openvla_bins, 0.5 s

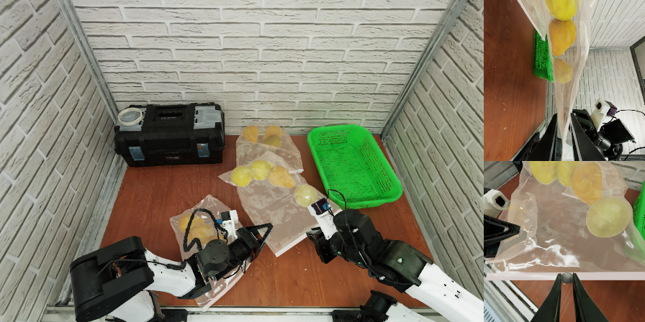R 196 200 747, -42 -1 91, 84 -39 38, 16. L 72 193 763, 79 -45 41, 3 -65 -76, 17. Camera 887, 0 -63 -77

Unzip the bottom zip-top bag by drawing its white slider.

159 110 142 131 131 127 0 128 128 128 128 128 128 36
